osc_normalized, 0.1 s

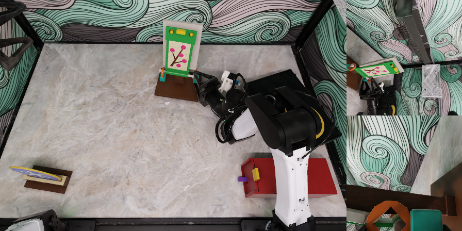R 491 -98 85, 83 56 -1, 6 -9 -99, 59. L 340 265 435, 79 -55 -26, 6 -36 93, 73. Camera 11 -5 708, 47 -1 -88, 0 -100 1

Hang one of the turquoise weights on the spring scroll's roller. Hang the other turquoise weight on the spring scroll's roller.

[-0.001, 0.001, -0.007, 0.009, -0.001, 0.001, 0.61, -0.014, 0.004, 0.016, 0.003, -0.009, 0.006, -0.55]
